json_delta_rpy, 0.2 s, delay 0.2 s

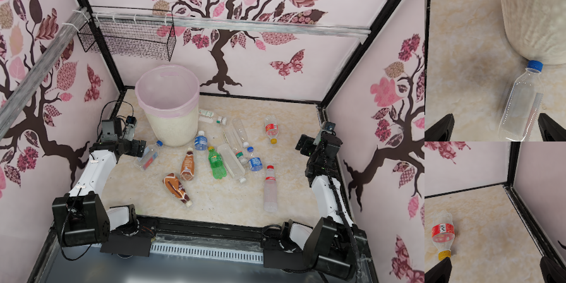R 356 -398 199, 86 -25 -45, -28 -96 0, 89. L 306 351 134, 60 3 -80, -10 -99 -12, 88. Camera -156 -14 935, 54 3 -84, 9 -100 2

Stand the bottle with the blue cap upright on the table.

{"right": {"position": {"x": 0.4, "y": 0.3, "z": -0.1}}, "left": {"position": {"x": -8.2, "y": -3.8, "z": -5.6}, "rotation": {"roll": -0.8, "pitch": 3.7, "yaw": -3.9}, "grip": 0.91}}
